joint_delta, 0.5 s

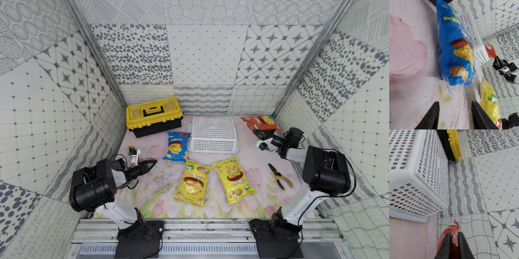R joints -21 110 54 40 -70 -92, 456 -298 162, 63 77 -10, 24 -6 97, 8. L joints 28 101 26 22 72 -9, 313 293 59, 61 -75 -25, -22 -47 86, 43. Camera -41 61 799, 63 0 -78, 0 -100 0

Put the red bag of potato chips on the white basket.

R549436508473640561496 L500500500500500500501
